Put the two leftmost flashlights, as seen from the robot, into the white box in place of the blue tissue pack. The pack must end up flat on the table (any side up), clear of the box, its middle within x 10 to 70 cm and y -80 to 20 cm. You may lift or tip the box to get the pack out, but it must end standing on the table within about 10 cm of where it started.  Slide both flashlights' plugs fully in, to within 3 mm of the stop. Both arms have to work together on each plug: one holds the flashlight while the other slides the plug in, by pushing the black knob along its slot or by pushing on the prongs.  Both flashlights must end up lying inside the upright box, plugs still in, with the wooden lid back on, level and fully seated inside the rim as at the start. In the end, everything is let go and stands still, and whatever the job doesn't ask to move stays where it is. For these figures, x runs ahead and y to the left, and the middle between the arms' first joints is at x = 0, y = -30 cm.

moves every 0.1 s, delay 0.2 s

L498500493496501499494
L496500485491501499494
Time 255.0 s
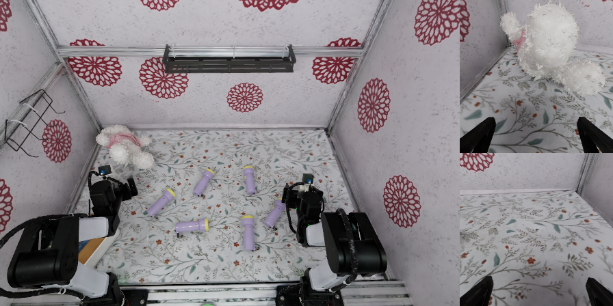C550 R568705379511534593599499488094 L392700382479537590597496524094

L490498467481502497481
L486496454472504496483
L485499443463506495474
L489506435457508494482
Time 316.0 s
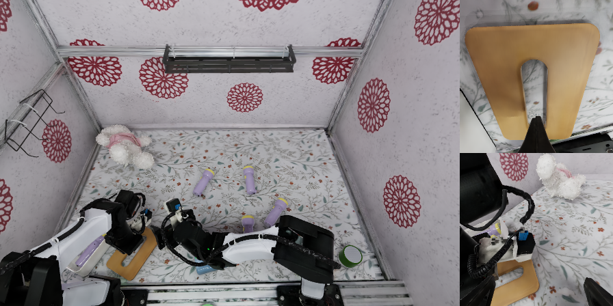C550 R446690337429535561570524568089 L416719322498600495589499454000

L503508509505498498500
L503502509504499498500
L502501506503499498500
L502501504
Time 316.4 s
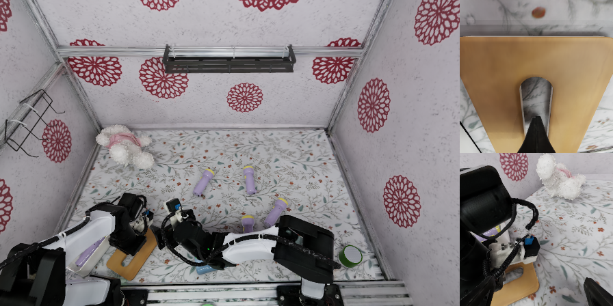C550 R446690337429535561570524568089 L416722323498600497589500455000

L502501503
L502501502
L502501501
hold
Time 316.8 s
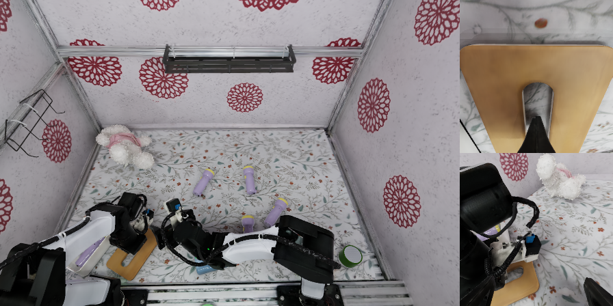C550 R446690337429535561570524568089 L416722324499600499590500455000

hold
hold
L500501499
hold
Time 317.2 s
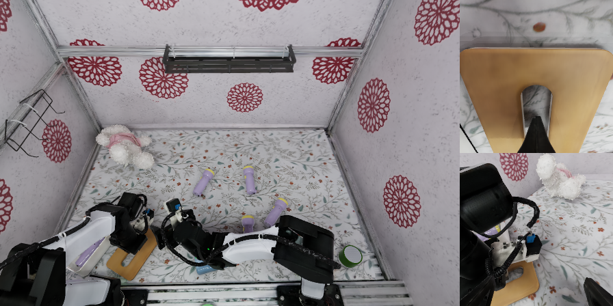C550 R446690337429535561570524568089 L417722324500600499590500456000

L500501499500500500526
L500500500500500500526
L500500500500500500517
L499500500500501501508
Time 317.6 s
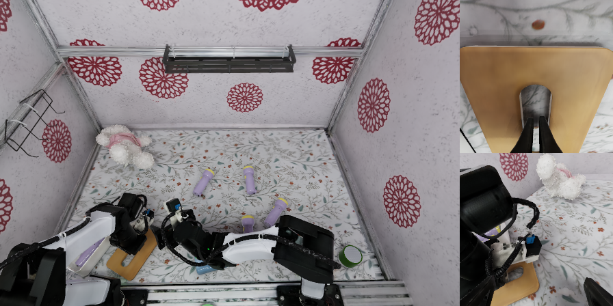C550 R446690337429535561570524568089 L417723324500600499590500456018

L500500500500501501508
L499500500500501500508
L499492500500500500508
L499484500500500500508
L500463500500501501508
L500443502501501500508
L494433503501501501508
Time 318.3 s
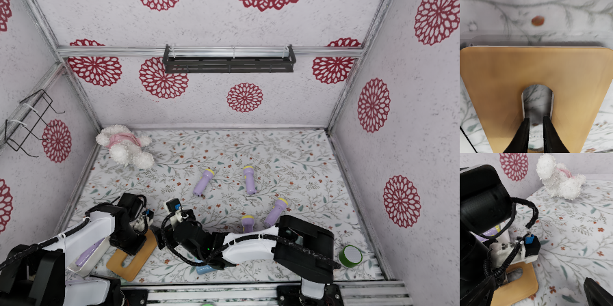C550 R446690337429535561570524568089 L417720323500600498590499456018

L486435497499500502508
L460459490494500505508
L436478487493500508508
L420492488493502509508
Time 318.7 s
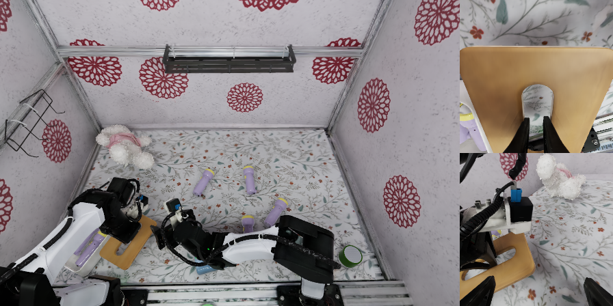C550 R446690337429535561570524568089 L414701328500600504591501458018

L417495493494506511508
L423496500496510510508
L428498505499511509508
L447498508501511507508
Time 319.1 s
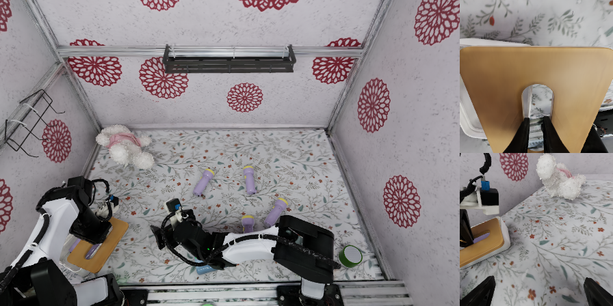C550 R446690337429535561570524568089 L388701323494600495594504467018

L463498509502511506508
L479496509502510505508
L487494508502507504508
L491493506501504503508
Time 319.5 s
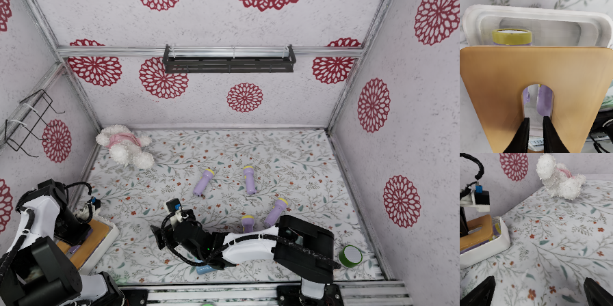C550 R446690337429535561570524568089 L376703323491599495592506461018

L492493505501503503508
L492493505501502503508
L493493505501501503508
L494494504501501502508
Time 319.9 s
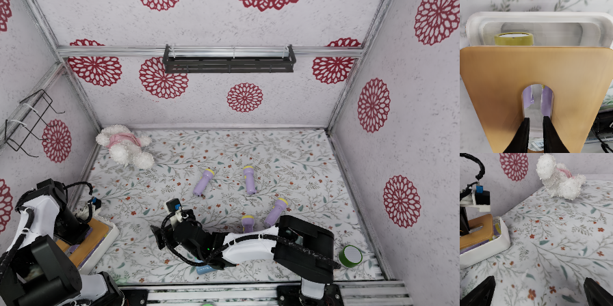C550 R446690337429535561570524568089 L375703324490599496590507458018

L496497501501500501508
L498499499500500501508
L500500499500500501508
L501500500500500500508
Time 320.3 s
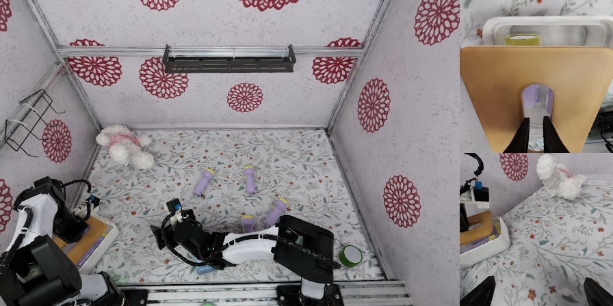C550 R446690337429535561570524568089 L374701325488599497590509458018

L501500500500500500508
L501500500500500500508
L500507501500501499508
L498514501500501498508
L498517501500501498508
L500518499499500498508
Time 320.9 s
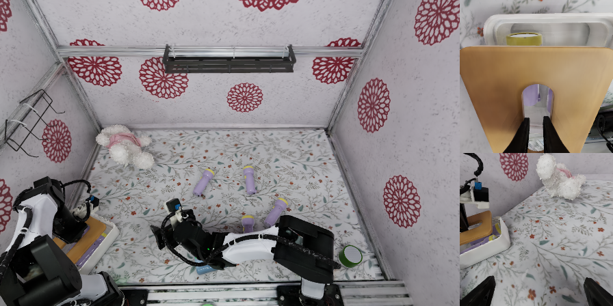C550 R446690337429535561570524568089 L373702325487599497590510457018

L503513499499500498508
L504509500500500498508
L507508501499500498508
L509508500499500498508
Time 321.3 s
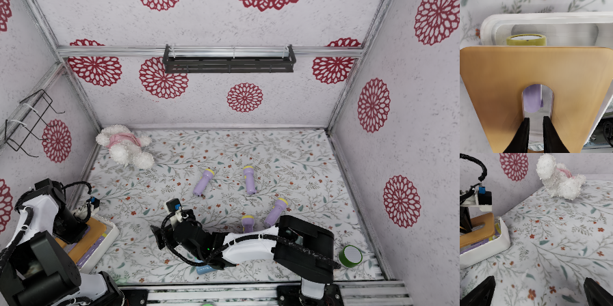C550 R446690337429535561570524568089 L372704326487599497590510457018

L512507500499500498508
L514507500499499498508
L515506500499498498508
L515505500499497498508
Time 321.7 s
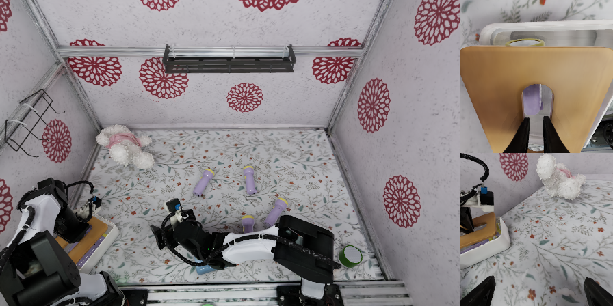C550 R446690337429535561570524568089 L374705327487599498589510455018

L513505499499497498508
L512505498499497498508
L509505496499497498508
L508505495498498498508
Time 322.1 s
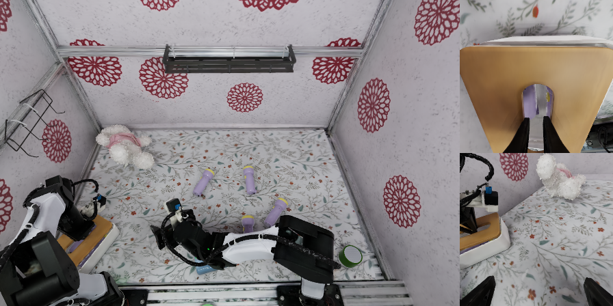C550 R446690337429535561570524568089 L376705329487599498589511455018

L507505495498498498508
L506504495499498498508
L506504495499498498508
L506504495499498498508
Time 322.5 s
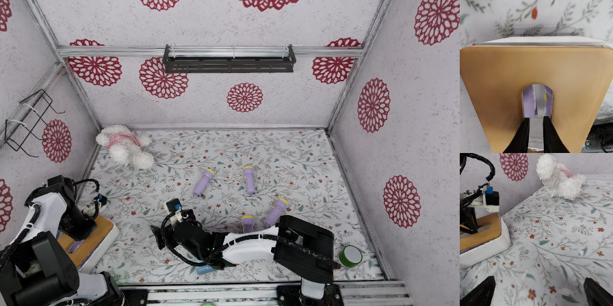C550 R446690337429535561570524568089 L377705329487599498589511456018

L506504496499499498508
L505504497499500498508
L503502498499500499508
L502500500500500499508
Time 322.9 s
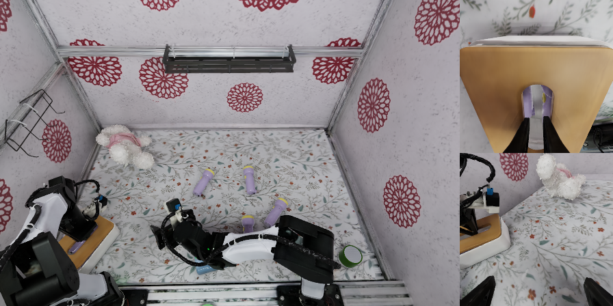C550 R446690337429535561570524568089 L378706328488599496590509457018

L501500500500500499508
L501500500500500499508
L502501500500500499508
L502503500500500499508
L503505500500500497508
L504506500500500496508
L503507500501500494508
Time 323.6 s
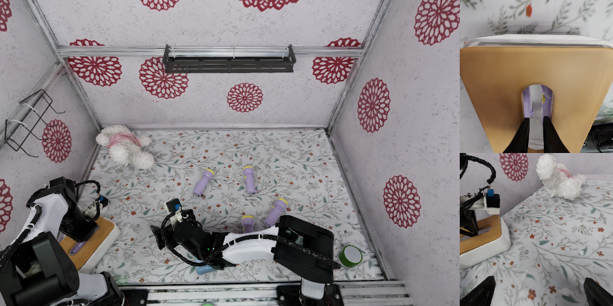C550 R446690337429535561570524568089 L378707328489599496590509457018

L503508500501500493508
L502508501501500492508
L502508501501501492508
L501506501501501493508
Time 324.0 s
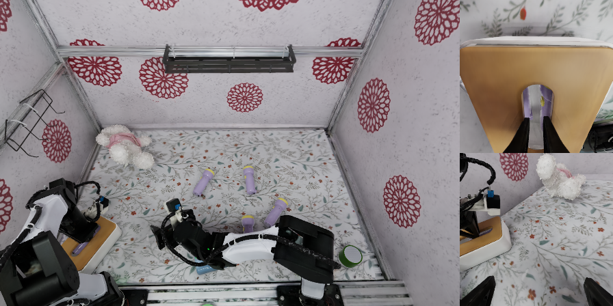C550 R446690337429535561570524568089 L380708328494600497591504458018

L501505501501502494508
L501504501500502496489
L501503501500502497489
L500503501500502498493
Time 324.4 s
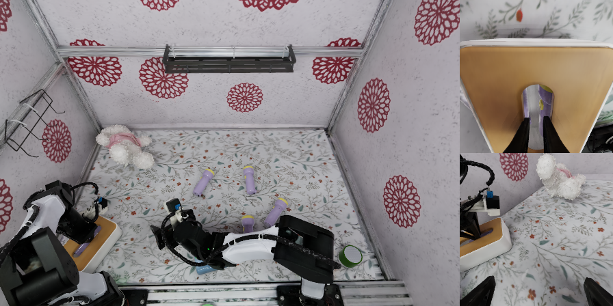C550 R446690337429535561570524568089 L380709328499600498591500459015

L499502500
L498502500
L500500500
L500500500
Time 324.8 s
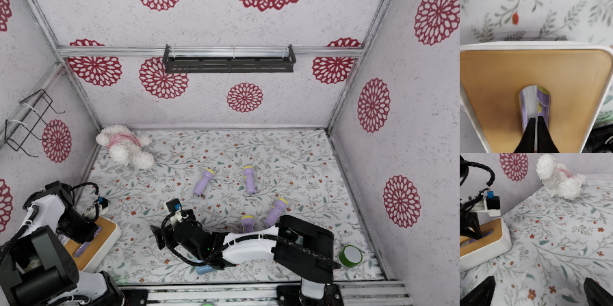C550 R446690337429535561570524568089 L380710328501600498590498457005

hold
hold
L500485500
L500471500
L500461501
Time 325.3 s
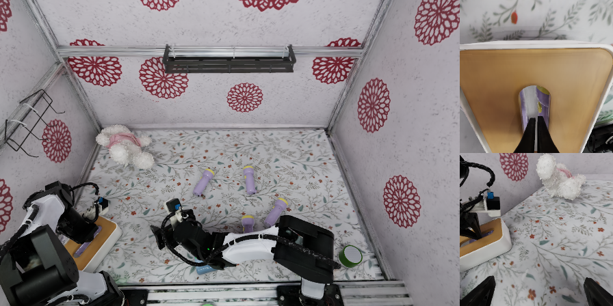C550 R446690337429535561570524568089 L381710327502600498590497457005

L499457501
L502467498500500500518
L503477495499500499518
L503484495499500499527
